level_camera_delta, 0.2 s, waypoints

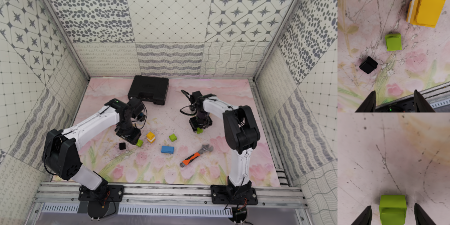R 150 874 492, 0 100 0, 94 0 34, 58. L -201 781 380, -3 100 -4, 84 0 -54, 52. Camera 898, -2 82 57, 100 2 0

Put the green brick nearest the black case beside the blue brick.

R500506500499500500499 L498497501501501499501
